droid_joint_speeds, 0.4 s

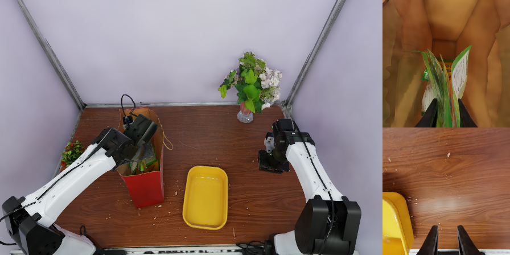R joints -5 83 69 -65 -6 4, 281 -310 138, 15 9 -98, -13 -98 -11, 28. L joints -37 86 86 -66 -23 -49, 311 154 228, 51 10 -85, 27 -96 5, 25. Camera -105 -29 886, 62 0 -78, -1 -100 -1

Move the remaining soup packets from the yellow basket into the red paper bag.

[0.00, 0.00, 0.00, 0.00, 0.00, 0.00, 0.70, 0.04, 0.05, -0.09, 0.07, 0.05, 0.01, 1.00]
